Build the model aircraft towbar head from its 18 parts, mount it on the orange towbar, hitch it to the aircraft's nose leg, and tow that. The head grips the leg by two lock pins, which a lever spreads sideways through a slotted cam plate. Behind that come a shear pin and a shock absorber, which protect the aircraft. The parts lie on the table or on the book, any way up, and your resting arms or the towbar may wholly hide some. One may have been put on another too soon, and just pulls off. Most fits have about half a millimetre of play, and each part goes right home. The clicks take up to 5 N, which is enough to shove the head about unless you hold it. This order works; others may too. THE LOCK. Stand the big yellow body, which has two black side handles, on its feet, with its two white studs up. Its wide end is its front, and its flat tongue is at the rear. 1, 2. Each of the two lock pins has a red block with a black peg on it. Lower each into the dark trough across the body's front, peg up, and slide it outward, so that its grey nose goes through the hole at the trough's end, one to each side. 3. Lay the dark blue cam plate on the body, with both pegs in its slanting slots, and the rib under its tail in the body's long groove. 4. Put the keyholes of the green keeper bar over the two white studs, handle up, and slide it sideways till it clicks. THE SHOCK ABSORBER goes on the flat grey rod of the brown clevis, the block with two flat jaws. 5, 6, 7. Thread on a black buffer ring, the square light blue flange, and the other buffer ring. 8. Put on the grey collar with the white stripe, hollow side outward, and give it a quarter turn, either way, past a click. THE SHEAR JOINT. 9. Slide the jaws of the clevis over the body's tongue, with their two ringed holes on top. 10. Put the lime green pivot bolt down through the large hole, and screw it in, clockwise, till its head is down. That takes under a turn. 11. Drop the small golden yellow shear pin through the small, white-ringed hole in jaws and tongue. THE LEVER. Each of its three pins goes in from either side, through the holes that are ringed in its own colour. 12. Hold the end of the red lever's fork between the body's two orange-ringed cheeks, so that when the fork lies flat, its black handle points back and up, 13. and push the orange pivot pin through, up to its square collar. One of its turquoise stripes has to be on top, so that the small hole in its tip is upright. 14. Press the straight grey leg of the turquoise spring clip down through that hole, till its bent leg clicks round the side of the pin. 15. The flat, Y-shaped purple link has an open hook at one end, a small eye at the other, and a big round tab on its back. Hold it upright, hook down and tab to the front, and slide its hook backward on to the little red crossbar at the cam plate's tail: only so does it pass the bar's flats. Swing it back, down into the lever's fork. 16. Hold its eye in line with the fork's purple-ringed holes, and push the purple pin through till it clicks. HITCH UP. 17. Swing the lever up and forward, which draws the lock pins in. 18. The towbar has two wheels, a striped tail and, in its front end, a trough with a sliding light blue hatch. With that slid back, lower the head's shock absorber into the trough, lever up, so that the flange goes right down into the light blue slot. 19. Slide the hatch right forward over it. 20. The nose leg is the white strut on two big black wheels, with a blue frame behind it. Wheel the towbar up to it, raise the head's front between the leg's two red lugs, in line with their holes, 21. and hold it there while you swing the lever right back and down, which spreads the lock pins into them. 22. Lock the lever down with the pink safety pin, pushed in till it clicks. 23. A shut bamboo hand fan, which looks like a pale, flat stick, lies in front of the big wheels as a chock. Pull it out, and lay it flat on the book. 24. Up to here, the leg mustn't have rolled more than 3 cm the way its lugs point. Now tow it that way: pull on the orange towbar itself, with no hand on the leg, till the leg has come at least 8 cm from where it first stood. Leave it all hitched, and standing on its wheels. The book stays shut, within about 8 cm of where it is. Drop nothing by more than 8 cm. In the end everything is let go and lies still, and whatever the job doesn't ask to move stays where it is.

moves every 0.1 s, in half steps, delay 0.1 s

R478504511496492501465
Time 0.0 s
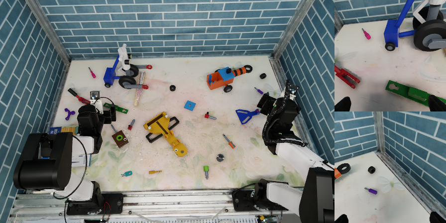C559 R608664366547531583587500451092 L424684373491539591599511505092

R455510522491486505465
R431514531487478506480
R418510539485474508500
R418506537485474508500
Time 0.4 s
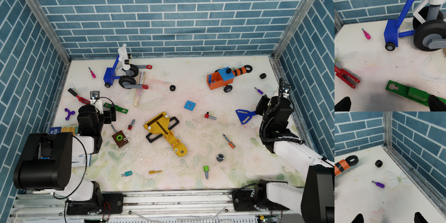C559 R599667369538537585592498460057 L424684373491539591599511505092

R417508533485474508500
R414512526483474508500
R410516522481474507500
R409514517481474507500
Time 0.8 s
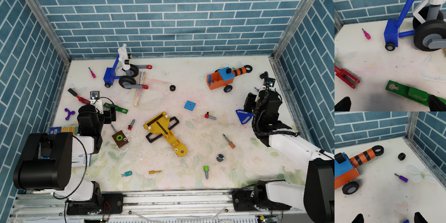C559 R585670373524546586597497475057 L424684373491539591599511505092

R408514511481474507500
R408514507479476507500
R407516503479476505500
R407516499479476505500
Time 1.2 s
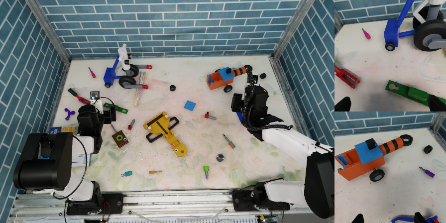C559 R570672375510555583599498490057 L424684373491539591599511505092

R408516493477476503500
R436510493483484504500
R437508489484484502500
R432510484484482502500
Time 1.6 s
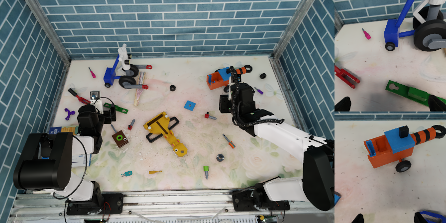C559 R557675373500563577600497503057 L424684373491539591599511505092

R414512482480478501500
R433508487486484502500
R438508481484484502500
R435510475482484499500
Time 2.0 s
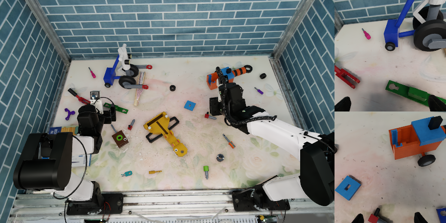C559 R546677370492569571599498514057 L424684373491539591599511505092

R417510470480478499500
R437506477484484500500
R442510470482486499500
R441510463480484497500
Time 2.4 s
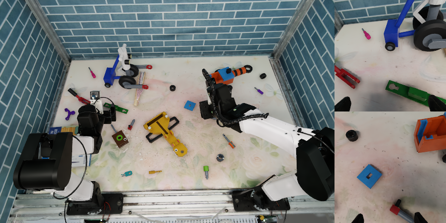C559 R537678367486575565597498523057 L424684373491539591599511505092

R424510455478480497500
R442508466484484498500
R447510460482486496500
R448510454481486493500
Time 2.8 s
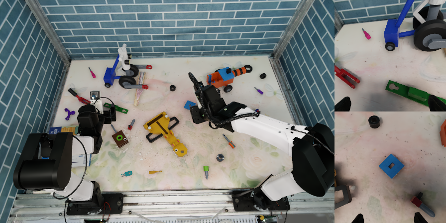C559 R526680361480580557594499534057 L424684373491539591599511505092

R433510446479482493500
R448506456484484496500
R456510451483486494500
R457510446481486491500
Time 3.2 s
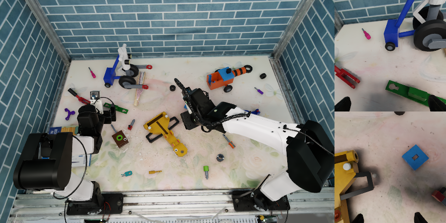C559 R516681353478585547590499544057 L424684373491539591599511505092

R444510438479482491500
R455506447483486494500
R465512447483486492500
R471514447483488490500
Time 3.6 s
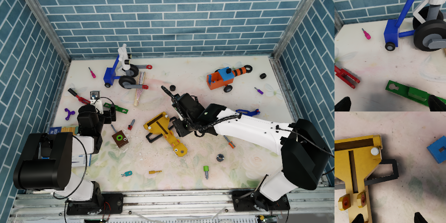C559 R509682345476589539585500552057 L424684373491539591599511505092

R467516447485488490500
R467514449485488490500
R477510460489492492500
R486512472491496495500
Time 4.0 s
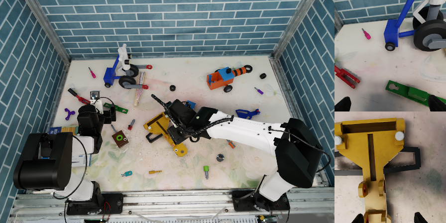C559 R504685338477592532581500558057 L424684373491539591599511505092

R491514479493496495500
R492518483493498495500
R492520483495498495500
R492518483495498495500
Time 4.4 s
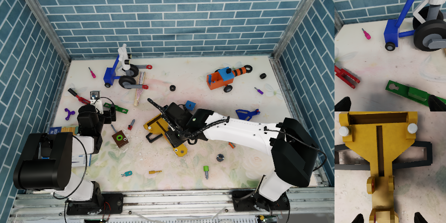C559 R503687335478593529580500560057 L424684373491539591599511505092

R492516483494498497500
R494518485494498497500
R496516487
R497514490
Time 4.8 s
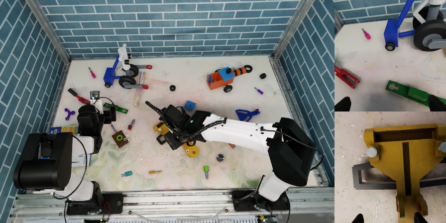C559 R502688334478594528579500561057 L424684373491539591599511505092

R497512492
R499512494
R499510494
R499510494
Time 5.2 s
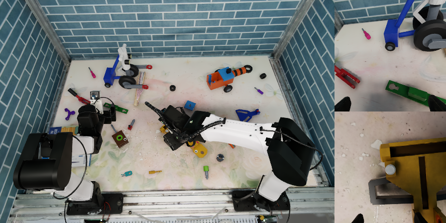C559 R502689333478594527579500561057 L424684373491539591599511505092

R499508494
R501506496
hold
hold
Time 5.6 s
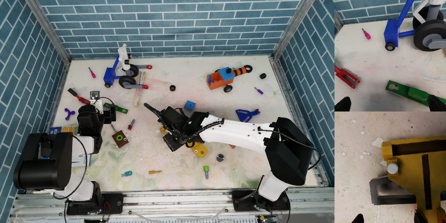C559 R501689333479594526579501561057 L424684373491539591599511505092

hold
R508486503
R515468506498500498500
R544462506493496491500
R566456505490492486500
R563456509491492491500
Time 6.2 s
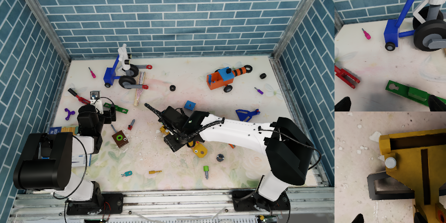C559 R505689332483596522579500562057 L424684373491539591599511505092

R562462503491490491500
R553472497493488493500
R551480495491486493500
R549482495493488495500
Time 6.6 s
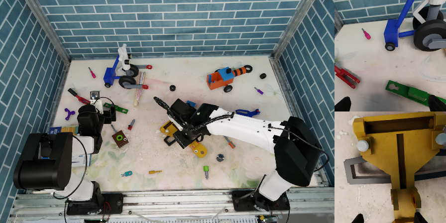C559 R514687334487598517577499564057 L424684373491539591599511505092

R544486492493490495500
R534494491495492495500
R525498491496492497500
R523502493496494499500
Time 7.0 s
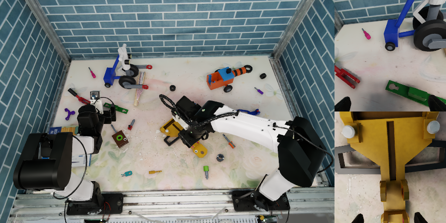C559 R518688332489599514575499566057 L424684373491539591599511505092

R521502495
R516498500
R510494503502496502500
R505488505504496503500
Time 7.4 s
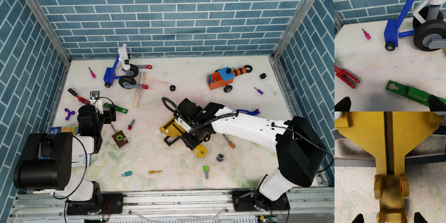C559 R520691331491599511575499566057 L424684373491539591599511505092

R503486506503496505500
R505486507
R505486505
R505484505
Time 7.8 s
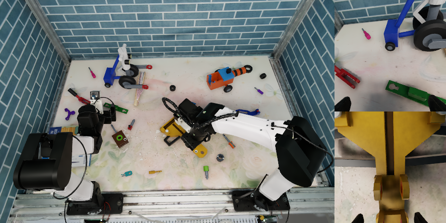C559 R520691332490599511574500567057 L424684373491539591599511505092

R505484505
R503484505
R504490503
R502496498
